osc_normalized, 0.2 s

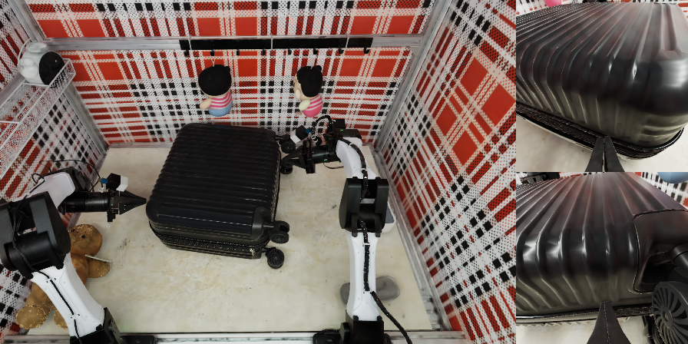R 523 -163 166, 12 93 -35, 98 -16 -8, 0. L 365 280 165, 24 -91 -35, -97 -23 -7, 0. Camera -122 -67 885, 64 0 -77, -1 -100 -1

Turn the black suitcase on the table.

[-0.026, 0.104, -0.007, 0.014, -0.008, 0.042, 1.00, -0.009, -0.073, -0.012, -0.020, 0.032, -0.012, 1.00]
